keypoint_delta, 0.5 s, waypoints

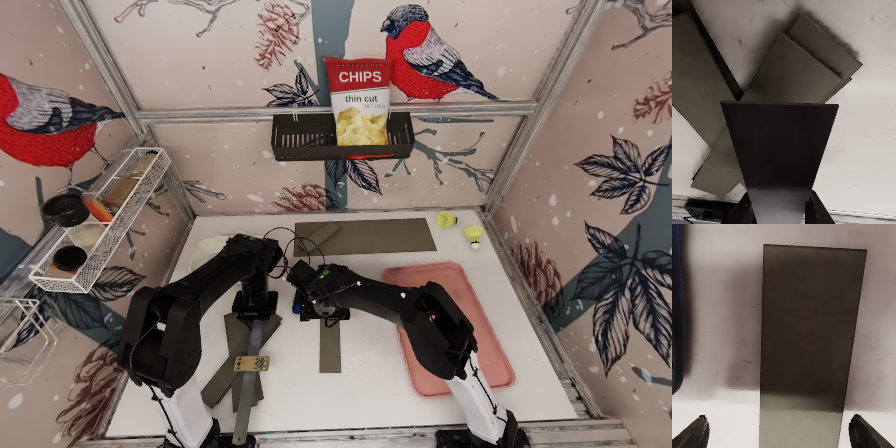R -38 780 376, -5 97 24, 100 4 6, 80. L -207 725 318, -8 96 -27, 100 9 3, 27. Camera 811, -1 73 68, 100 1 0

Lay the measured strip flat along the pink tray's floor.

R505520505509506504518496496 L501501500485498500513500500
